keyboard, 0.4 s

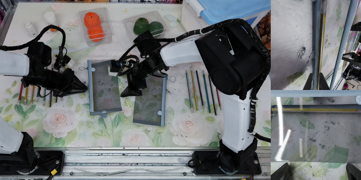R -38 690 406, -69 72 -10, -14 0 99, 90. L -179 677 377, 72 69 10, 68 -73 10, 11. Camera 704, 2 88 48, 100 -2 0

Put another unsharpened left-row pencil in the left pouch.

R> x1 L> a48 r15 w27 k2 e1 j23 x1
